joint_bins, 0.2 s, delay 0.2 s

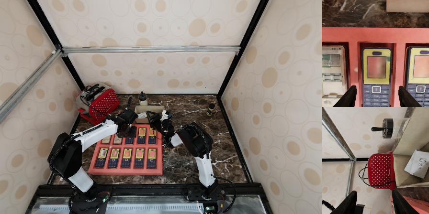R joints 36 119 50 70 -5 90, 426 14 140, 77 64 0, 0 1 -100, 56. L joints -32 97 68 -46 -9 -31, 316 136 86, 30 -1 -95, 0 -100 1, 61. Camera -129 -55 885, 64 -1 -77, -1 -100 0

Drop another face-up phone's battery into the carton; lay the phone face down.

128 128 128 128 128 128 152 128 131 121 137 128 128 165
